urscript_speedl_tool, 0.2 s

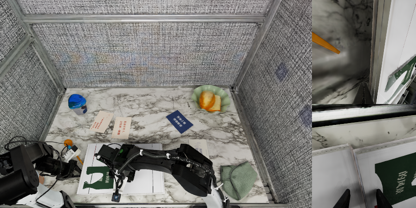R -157 832 269, -21 98 2, -97 -21 13, 40. L -349 859 287, 63 78 1, 78 -63 2, 0. Camera 888, 0 77 64, 100 0 0

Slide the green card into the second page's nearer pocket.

speedl(in_tool([-0.010, 0.000, -0.021, -0.07, 0.04, -0.03]), a=5) # right
rq_move(144) # right
speedl(in_tool([0.000, -0.008, 0.000, 0.00, 0.00, 0.00]), a=5) # left
rq_move(255) # left
